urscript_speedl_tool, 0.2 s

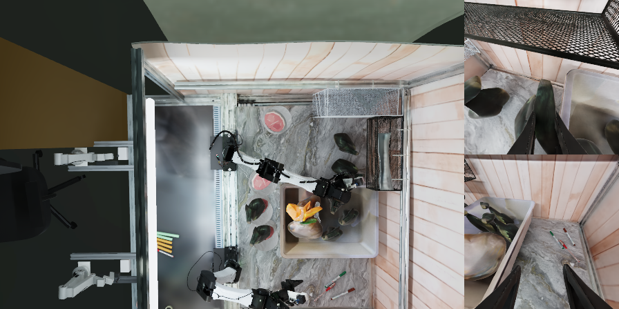R 306 1760 -690, 88 44 17, 19 1 -98, 60. L 569 1837 -174, 80 51 30, 34 2 -94, 23. Camera 2020, -1 100 -3, 100 1 0

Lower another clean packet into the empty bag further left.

speedl(in_tool([0.000, 0.000, 0.000, 0.00, 0.00, 0.00]), a=5) # right
rq_move(94) # right
speedl(in_tool([0.018, -0.114, -0.167, -0.04, 0.00, 0.02]), a=5) # left
rq_move(255) # left
